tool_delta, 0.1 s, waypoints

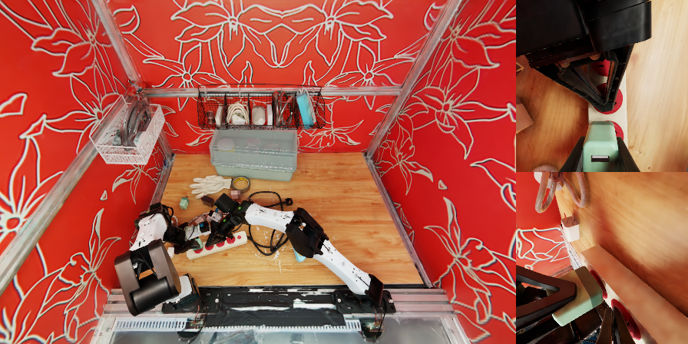R -207 840 326, -69 55 -47, 57 81 12, 0. L -248 814 319, 44 89 11, 27 -1 -96, 26. Camera 883, -1 77 64, 100 1 0

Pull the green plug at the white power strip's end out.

R500529509493500505500 L506496491501500499486
